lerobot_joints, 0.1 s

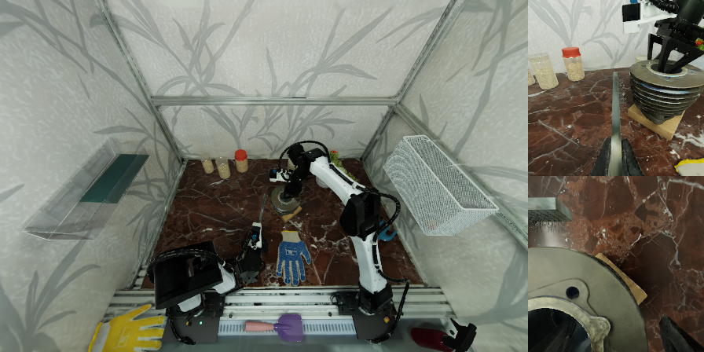R joints 27 132 126 -72 -17 -53, 423 -46 124, 5 34 -94, 99 -17 -1, 75. L joints -66 98 13 76 -59 -6, 245 80 123, 98 -17 -10, -17 -99 -1, 8. Camera -50 61 798, 64 0 -77, -1 -100 0
{"right_j1.pos": 26.5, "right_j2.pos": 132.0, "right_j3.pos": 125.8, "right_j4.pos": -72.4, "right_j5.pos": -16.8, "right_j6.pos": -52.8, "right_grip.pos": 79, "left_j1.pos": -65.9, "left_j2.pos": 97.9, "left_j3.pos": 13.2, "left_j4.pos": 76.5, "left_j5.pos": -58.6, "left_j6.pos": -6.2, "left_grip.pos": 8}

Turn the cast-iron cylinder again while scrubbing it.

{"right_j1.pos": 26.5, "right_j2.pos": 131.6, "right_j3.pos": 126.0, "right_j4.pos": -72.5, "right_j5.pos": -16.8, "right_j6.pos": -52.8, "right_grip.pos": 35, "left_j1.pos": -65.9, "left_j2.pos": 97.9, "left_j3.pos": 13.2, "left_j4.pos": 76.5, "left_j5.pos": -58.6, "left_j6.pos": -6.2, "left_grip.pos": 0}
